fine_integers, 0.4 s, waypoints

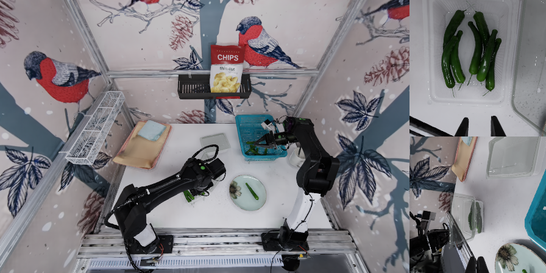R 398 -212 225, 10 89 -45, 22 -46 -86, 0. L 210 84 138, 24 10 -97, 47 -88 2, 21. Camera -107 60 898, 64 -1 -77, -2 -100 0
39810,-21195,22454,-20436,-1695,-2375,0,20984,8439,13772,-29803,-7494,-4001,2128

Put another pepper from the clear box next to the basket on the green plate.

39834,-21189,22446,-20425,-1693,-2378,0,21697,10326,12664,-29721,-7156,-3924,2258
